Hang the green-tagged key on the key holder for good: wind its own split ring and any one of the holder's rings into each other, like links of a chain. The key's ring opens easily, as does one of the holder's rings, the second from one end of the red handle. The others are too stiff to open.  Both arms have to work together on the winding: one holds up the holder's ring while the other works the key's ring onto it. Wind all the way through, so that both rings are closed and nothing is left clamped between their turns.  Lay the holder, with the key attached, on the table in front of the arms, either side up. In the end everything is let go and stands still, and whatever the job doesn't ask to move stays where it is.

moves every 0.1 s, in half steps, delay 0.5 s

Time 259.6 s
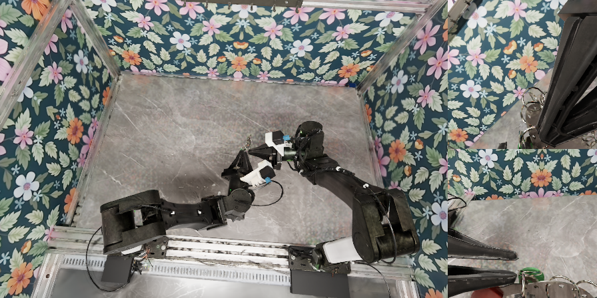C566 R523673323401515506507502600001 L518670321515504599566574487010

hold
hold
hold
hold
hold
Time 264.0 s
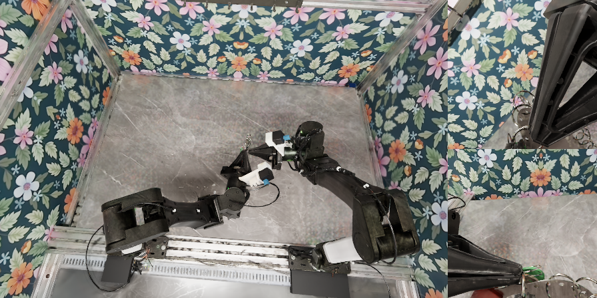C566 R523673323401515507507503600001 L519671322528502596560578482002

L496494492513546516500
L498496490512546513500
L498496490512546513500
R498500496 L498496490510546513500
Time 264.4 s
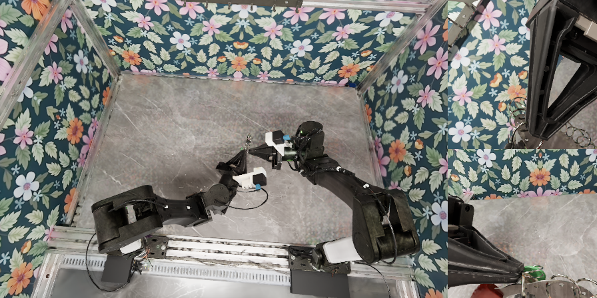C566 R523673323401515507508502600001 L518671323547500588548584475002

R498500496 L496496489510548513500
R497500495 L496496486508546512500
R497502495 L496498486507546511500
R498502493 L497498485504534508500
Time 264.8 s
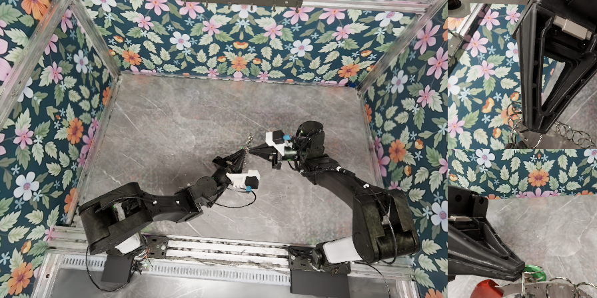C566 R523673324401515508508501600001 L518671323564500577537587469002

R498502493 L497498485503522505500
R500502494 L499498486503514503500
R498502496 L498498487503510503500
L498496487503508503500
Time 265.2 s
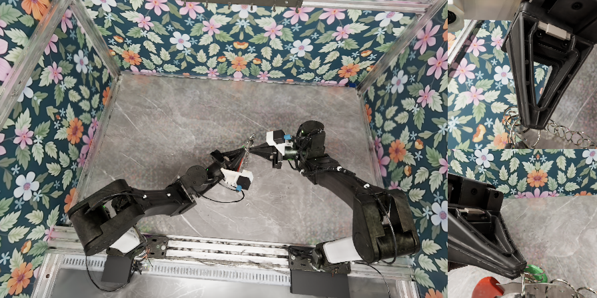C566 R523673324401515508508501600001 L518670324579502562526590464002

L499496489503506503500
L498498490
L499498492
L498500493
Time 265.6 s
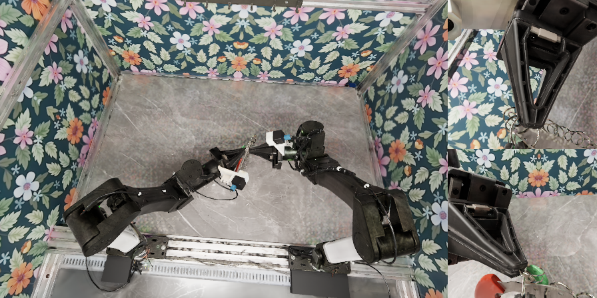C566 R523673324401515508508502600001 L518670324583503556522590463002

L500500494
R500504503 L498500496
R502502504 L500500497
R502502504
